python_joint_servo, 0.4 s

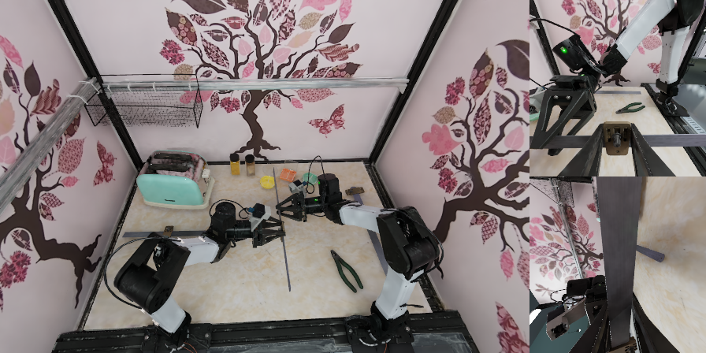R joints 20 105 59 14 -67 61, 345 -19 166, 1 98 -20, -2 -20 -98, 27. L joints -30 93 36 51 58 3, 255 -10 192, 3 -100 -6, -100 -3 3, 31. Camera -147 64 889, 67 -3 -74, -3 -100 2
right.servo_j([0.345, 1.838, 1.030, 0.253, -1.169, 1.070])
right.gripper.move(0.027)
left.servo_j([-0.526, 1.617, 0.625, 0.897, 1.012, 0.048])
left.gripper.move(0.031)

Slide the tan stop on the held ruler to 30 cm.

right.gripper.move(0.000)
left.servo_j([-0.562, 1.564, 0.578, 0.893, 0.989, 0.041])
left.gripper.move(0.022)
